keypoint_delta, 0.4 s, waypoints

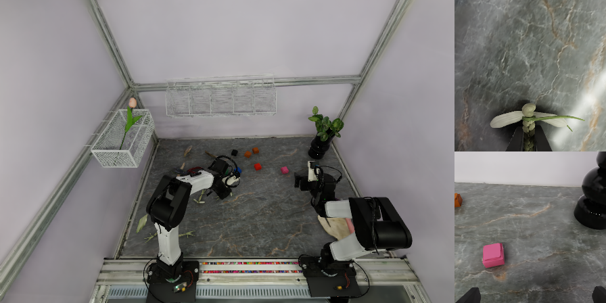R 360 788 525, -3 38 93, 100 -1 4, 94. L -39 866 473, 27 94 20, 58 0 -81, 10. Camera 880, -3 75 66, 100 4 0

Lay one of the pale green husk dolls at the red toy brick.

R500500500 L499476497503496515509496505
